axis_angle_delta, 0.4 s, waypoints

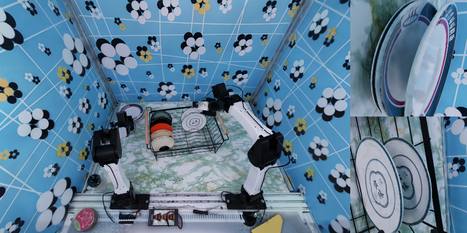R 452 -102 233, 48 42 -77, 87 -6 50, 37. L 504 387 70, 81 9 -58, 58 6 82, 4. Camera -134 56 882, 64 1 -77, 0 -100 -1

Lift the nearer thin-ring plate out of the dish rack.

right position: 0.0 -1.2 -1.8; rotation: -0.84 0.50 -0.23 4.4; gripper: 3.8
left position: 1.1 0.4 1.2; rotation: -0.12 -0.95 0.30 4.2; gripper: 0.0
